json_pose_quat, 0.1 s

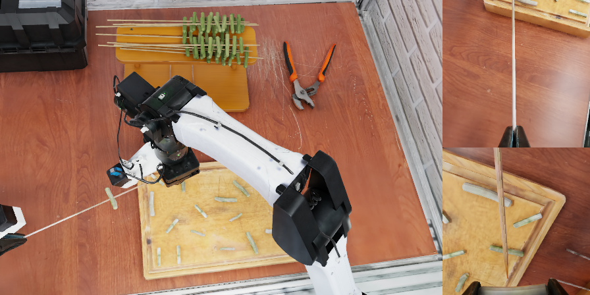R 292 0 102, -1 0 -100, 90 44 -1, 53. L 157 268 104, 30 -64 -71, -90 -43 0, 1. Camera -4 -5 872, 40 -11 -91, -5 -99 10
{"right": {"position": [0.292, 0.000, 0.102], "rotation": [0.001, -0.530, -0.848, 0.004], "gripper": 0.053}, "left": {"position": [0.157, 0.268, 0.104], "rotation": [0.203, 0.783, -0.492, 0.322], "gripper": 0.001}}

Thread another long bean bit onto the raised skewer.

{"right": {"position": [0.291, -0.001, 0.100], "rotation": [0.003, -0.532, -0.847, 0.006], "gripper": 0.050}, "left": {"gripper": 0.000}}
